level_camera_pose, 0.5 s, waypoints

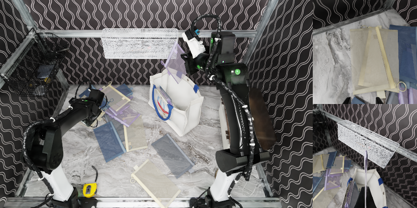R 107 408 568, -51 34 79, 80 -15 58, 2. L -362 782 538, -43 82 38, 51 -13 85, 40. Camera 885, 0 78 63, 100 0 0
R527602392449534579580485558002 L410696385457582538551487585040

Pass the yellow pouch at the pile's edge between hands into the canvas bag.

R527602392450534579581485557000 L404699385455585526542495590040
